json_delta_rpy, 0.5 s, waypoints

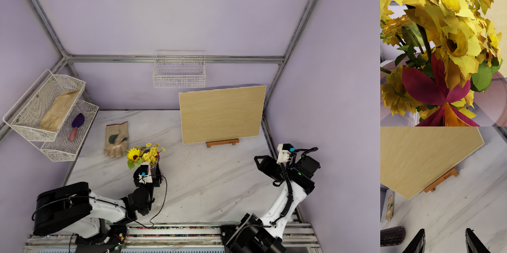R 245 -376 212, 77 29 -57, -14 -80 -59, 49. L 250 109 166, 100 1 -4, 1 -100 -4, 63. Camera -120 -61 902, 63 -1 -78, -1 -100 1

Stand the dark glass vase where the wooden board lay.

{"right": {"position": {"x": 0.3, "y": -0.2, "z": 0.1}, "grip": 0.54}, "left": {"position": {"x": -2.1, "y": 2.6, "z": 0.6}, "rotation": {"roll": -3.0, "pitch": -1.6, "yaw": 0.1}, "grip": 0.51}}
